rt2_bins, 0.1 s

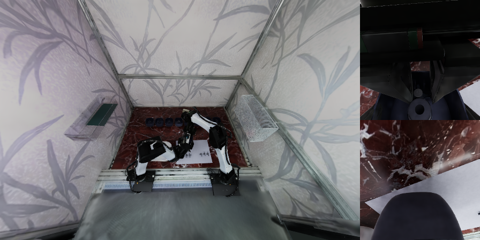R 312 -49 82, -18 3 -98, -34 -94 3, 22. L 286 -37 82, 89 -32 -32, -35 -94 -3, 84. Camera -140 32 867, 63 0 -78, 3 -100 2

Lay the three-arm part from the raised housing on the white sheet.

0 128 128 128 128 128 128 195 128 128 128 128 128 128 44
